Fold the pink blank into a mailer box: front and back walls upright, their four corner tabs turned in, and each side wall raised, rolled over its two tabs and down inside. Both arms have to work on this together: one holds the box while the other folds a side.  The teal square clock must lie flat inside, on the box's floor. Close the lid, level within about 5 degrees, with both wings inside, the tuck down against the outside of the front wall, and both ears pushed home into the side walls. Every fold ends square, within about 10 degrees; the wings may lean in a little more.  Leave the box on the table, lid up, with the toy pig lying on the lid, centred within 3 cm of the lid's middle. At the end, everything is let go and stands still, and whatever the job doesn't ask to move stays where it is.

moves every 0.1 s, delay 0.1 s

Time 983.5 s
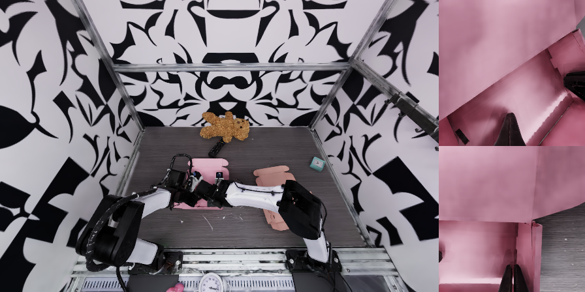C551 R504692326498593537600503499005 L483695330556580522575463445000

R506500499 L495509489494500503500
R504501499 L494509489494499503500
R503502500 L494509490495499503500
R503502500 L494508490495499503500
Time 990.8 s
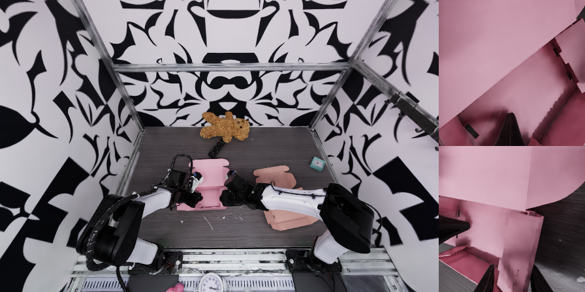C551 R510687324455584529589541520040 L484695329557580520574461445000

R494501505 L493508493496499504500
R494501505 L493508493496499504500
R493501505 L493508493496499504500
R494500504 L493508493496499504500
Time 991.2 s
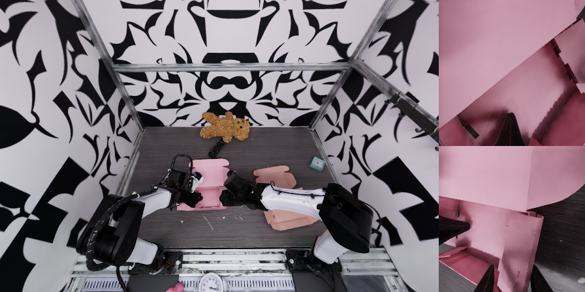C551 R509688325455584529589541520040 L484695329557580520574461445000

R495499503 L493508493496499504500
R497498502 L493508493496499504500
R498498501 L493508493496499504500
L493508493496499504500
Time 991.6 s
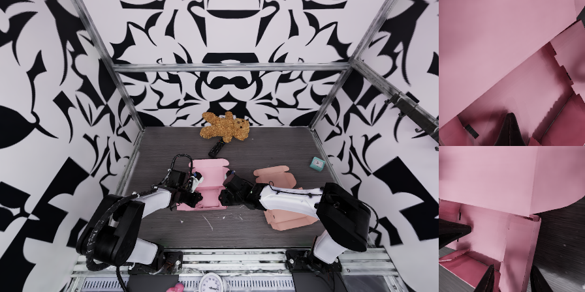C551 R508688325454584530589542520040 L484695329557580520574461445000

L493508493496499504500
L493508493496499504500
L493508493496499504500
L493508493496499504500
R500503500500502493495 L493508493496499504500
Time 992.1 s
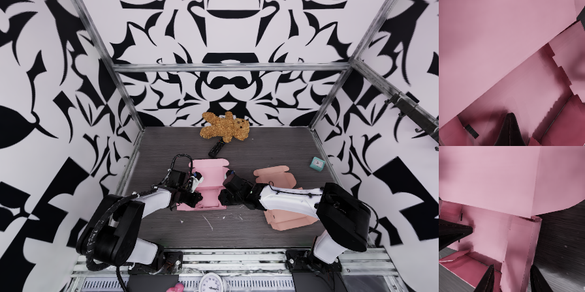C551 R508687326454583530589542520040 L484695329557580520574461445000

R501506501500505487495 L493508493496499504500
R502509501500507481492 L493508493496499504500
R504510500500508480494 L493508493496499504500
R505511500500509479492 L493508493496499504500
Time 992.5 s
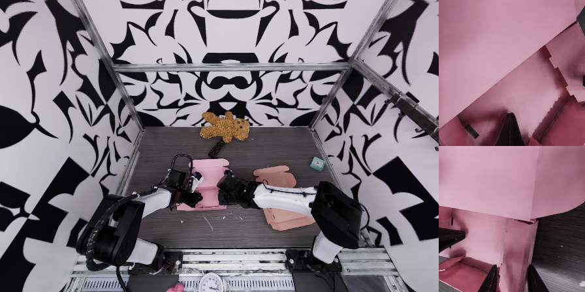C551 R508688326467588533594530516032 L484695329557580520574461445000

R506512499500509480494 L493508493496499504500
R506512499500509480492 L493508493496499504500
R507513498500509480494 L493508493496499504500
R506510497499507486492 L493508493496499504500
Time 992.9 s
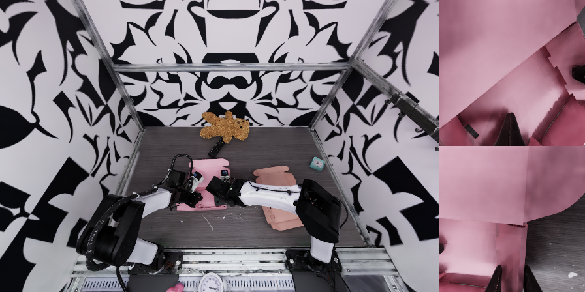C551 R509690327492593537600505508022 L484695329557580520574461445000

R506509496498504493493 L493508493496499504500
R505507495498502498492 L493508493496499504500
R504506495498501499493 L493508493496499504500
R504506495498501499494 L493508493496499504500
